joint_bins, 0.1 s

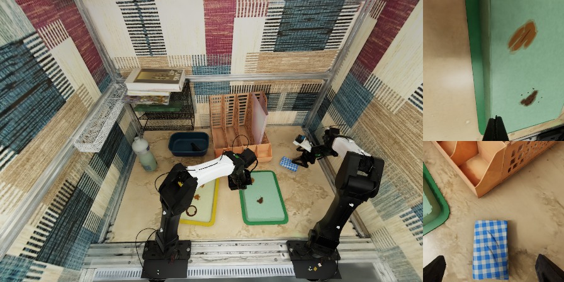R joints -19 111 85 -51 -41 -73, 422 -338 104, 36 56 -74, 84 -54 1, 91. L joints -51 109 87 -54 10 -53, 242 -34 89, 0 -29 -96, 2 -96 29, 0. Camera -160 91 882, 66 3 -75, 1 -100 -3

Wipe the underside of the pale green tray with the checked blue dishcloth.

128 129 123 137 129 128 255 128 128 128 128 128 128 0
